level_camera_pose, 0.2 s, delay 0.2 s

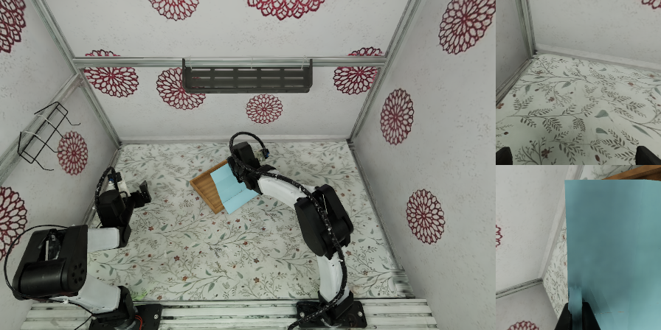R -51 718 618, -33 56 76, 37 82 -44, 8. L -426 754 527, -16 29 94, 98 -9 20, 92. Camera 875, 0 77 64, 100 0 0
R487680404467556576537582456008 L394688382484529594598491520092

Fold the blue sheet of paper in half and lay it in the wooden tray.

R480670413461538584525592470000
